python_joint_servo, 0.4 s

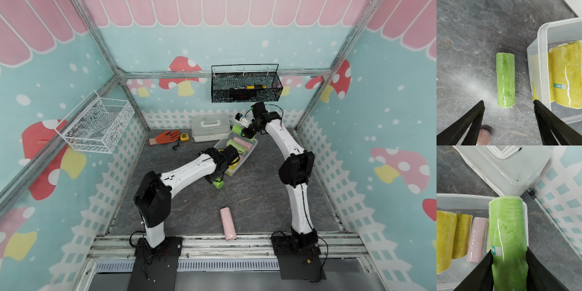R joints 15 137 139 -61 -13 -36, 550 -121 161, 43 33 -84, 77 -62 15, 40. L joints -47 108 90 -63 -19 -88, 308 59 115, 32 12 -94, 67 -73 14, 77. Camera -54 42 797, 62 -1 -78, -1 -100 0
right.servo_j([0.268, 2.394, 2.433, -1.073, -0.221, -0.629])
right.gripper.move(0.040)
left.servo_j([-0.822, 1.891, 1.573, -1.098, -0.325, -1.537])
left.gripper.move(0.077)

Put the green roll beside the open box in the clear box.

right.servo_j([0.289, 2.421, 2.444, -1.056, -0.194, -0.601])
right.gripper.move(0.024)
left.servo_j([-0.821, 1.859, 1.487, -1.025, -0.340, -1.526])
left.gripper.move(0.078)
